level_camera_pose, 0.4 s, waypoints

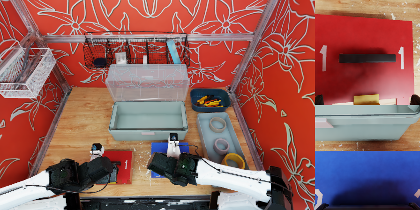R 53 715 315, -3 73 68, 100 3 1, 80. L -227 740 261, 14 87 48, 99 -16 1, 95. Camera 877, -1 76 64, 100 1 0
R513679329497573568600503501080 L443685315514587548599484501095

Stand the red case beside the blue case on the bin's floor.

R511663338494573568600505504067 L446690325499575566600500501096
